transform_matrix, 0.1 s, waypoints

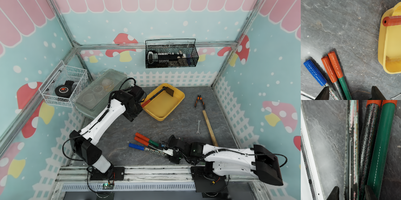R 96 -61 56, 16 49 -85, 96 -29 1, 30. L 283 138 222, 24 -5 -97, 71 -67 21, 53. Camera -122 42 882, 62 0 -78, -1 -100 0
right matrix: 0.240 0.957 0.161 0.096 0.821 -0.288 0.493 -0.061 0.518 0.014 -0.855 0.056; gripper: 0.030
left matrix: 0.656 0.715 0.241 0.283 0.744 -0.666 -0.049 0.138 0.126 0.212 -0.969 0.222; gripper: 0.053

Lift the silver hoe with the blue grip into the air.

right matrix: 0.262 0.955 0.139 0.094 0.842 -0.296 0.450 -0.063 0.471 -0.001 -0.882 0.043; gripper: 0.031
left matrix: 0.655 0.715 0.244 0.283 0.744 -0.666 -0.045 0.137 0.130 0.212 -0.969 0.221
